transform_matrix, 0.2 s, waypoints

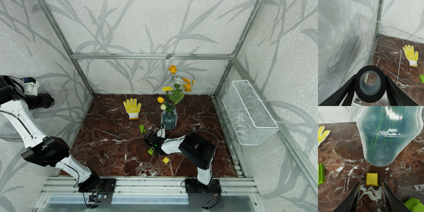R 313 -72 43, 82 -16 -55, -19 -98 2, 48. L 331 551 368, 64 16 -75, 25 -97 1, 60. Camera -120 -52 886, 64 0 -77, 1 -100 0
right matrix: 0.548 -0.186 0.816 0.313 -0.089 -0.982 -0.165 -0.072 0.832 0.018 -0.555 0.043; gripper: 0.048
left matrix: 0.728 0.253 0.637 0.331 0.196 -0.967 0.160 0.551 0.657 0.008 -0.754 0.368; gripper: 0.060

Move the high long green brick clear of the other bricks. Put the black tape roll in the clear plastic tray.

right matrix: 0.544 -0.207 0.813 0.327 -0.102 -0.978 -0.182 -0.076 0.833 0.016 -0.553 0.033
left matrix: 0.728 0.253 0.637 0.332 0.197 -0.967 0.159 0.551 0.656 0.010 -0.754 0.368; gripper: 0.073
